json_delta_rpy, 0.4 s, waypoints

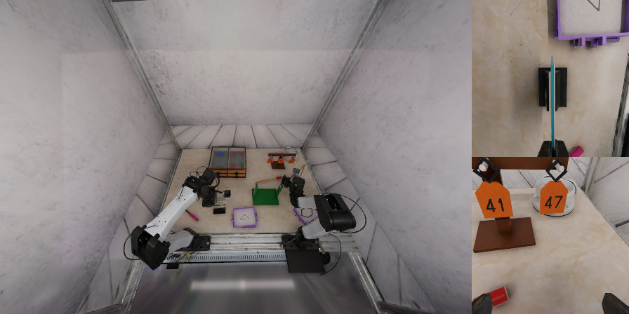R 382 -342 95, 89 -26 -37, -25 -96 8, 88. L 182 176 171, 7 -25 -96, -100 -5 -6, 2. Camera -117 59 902, 65 -1 -76, -1 -100 0

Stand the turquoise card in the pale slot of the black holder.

{"left": {"position": {"x": 8.8, "y": -1.7, "z": -9.8}, "rotation": {"roll": 1.5, "pitch": 2.4, "yaw": 0.3}, "grip": 0.00}}
